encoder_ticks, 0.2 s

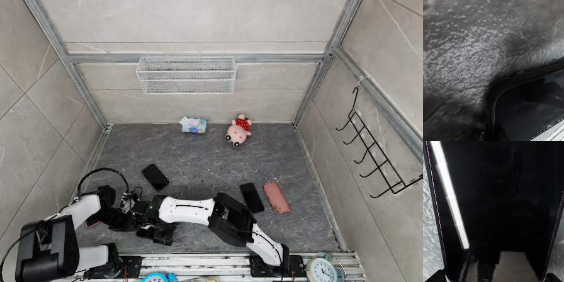R joints 74 128 101 -63 0 -6, 120 109 26, 0 0 -100, 98 -18 0, 72. L joints 11 76 29 -55 29 24, 137 252 16, -9 -50 -86, -14 -85 51, 13. Camera -117 -57 888, 64 -1 -77, -1 -100 0
2895,3507,3198,1332,2053,1978,72,2178,2909,2380,1422,2373,2321,13

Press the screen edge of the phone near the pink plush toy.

2894,3531,3189,1336,2052,1977,71,2169,2935,2352,1476,2332,2321,10
